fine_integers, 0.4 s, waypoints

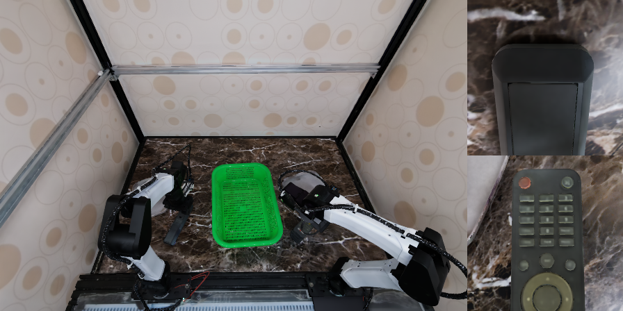R 209 -245 152, 38 -43 -82, -76 -64 -1, 73. L 272 270 56, 0 -1 -100, -34 -94 1, 54. Camera -129 65 881, 65 -1 -76, -1 -100 1
20892,-24493,15249,25270,-11802,7987,7327,27186,26952,5584,30804,-5465,57,5377

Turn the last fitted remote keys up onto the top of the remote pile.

20899,-24514,15243,25268,-11803,7975,7308,26213,27528,5285,30968,-5649,1016,7615
